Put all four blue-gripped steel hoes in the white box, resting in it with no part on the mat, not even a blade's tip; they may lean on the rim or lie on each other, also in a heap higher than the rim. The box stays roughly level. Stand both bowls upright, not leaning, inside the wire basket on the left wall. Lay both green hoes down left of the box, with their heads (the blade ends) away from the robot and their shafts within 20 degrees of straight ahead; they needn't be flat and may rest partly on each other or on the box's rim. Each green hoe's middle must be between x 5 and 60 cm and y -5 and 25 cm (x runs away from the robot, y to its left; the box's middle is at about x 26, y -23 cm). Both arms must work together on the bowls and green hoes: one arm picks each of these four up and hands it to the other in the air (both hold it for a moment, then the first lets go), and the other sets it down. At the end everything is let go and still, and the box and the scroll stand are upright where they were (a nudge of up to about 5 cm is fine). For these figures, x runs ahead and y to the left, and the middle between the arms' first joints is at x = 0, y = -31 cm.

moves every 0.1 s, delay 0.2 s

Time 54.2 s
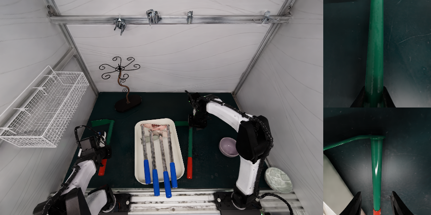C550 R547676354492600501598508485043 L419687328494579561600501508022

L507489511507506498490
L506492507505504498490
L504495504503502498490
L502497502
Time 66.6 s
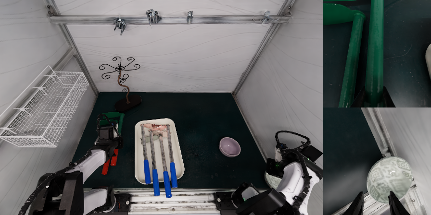C550 R634672292533593516588476459038 L433685342496576564600501505022

R498505499 L503498503
R499502499 L501500500
hold
L499502498
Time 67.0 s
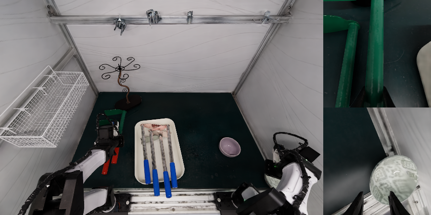C550 R633674292531594516589478461038 L435683344500573568600499501022

hold
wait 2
R505512502501500498500 L499506504501499501490
R510524504502500496500 L499512508503499501490
R507531502502500497500 L499522506501500500490
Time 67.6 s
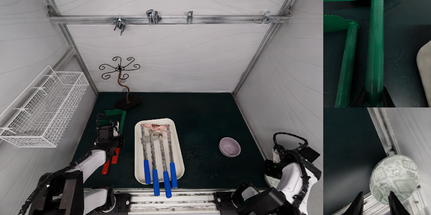C550 R633675292531594516589478460038 L435684344500573568600499501022

R505528502501500498500 L499526502499500500490
R505519503502500497500 L499521501
R505514504501500498500 L499514502500500500490
R504509503 L499508504
